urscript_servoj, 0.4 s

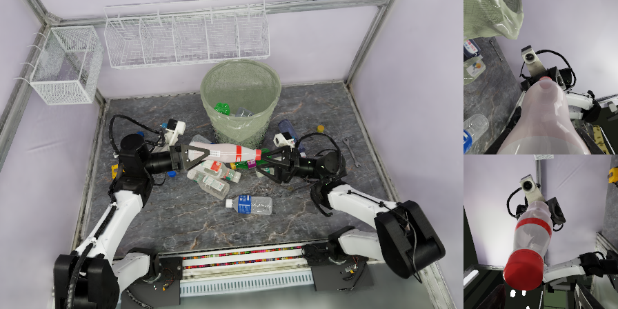R joints 19 72 23 67 -61 110, 225 -71 271, 15 98 14, -6 15 -99, 62. L joints -11 67 42 16 70 -59, 253 90 296, 12 -99 -5, -37 -9 92, 52. Camera -110 32 940, 48 -2 -87, -9 -100 -2
servoj([0.3368, 1.2498, 0.3960, 1.1633, -1.0707, 1.9272]) # right
rq_move(86) # right
servoj([-0.1966, 1.1634, 0.7273, 0.2808, 1.2275, -1.0354]) # left
rq_move(113) # left

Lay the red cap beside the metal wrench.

servoj([0.3113, 1.3186, 0.4902, 1.1599, -1.0907, 1.9447]) # right
rq_move(102) # right
rq_move(226) # left
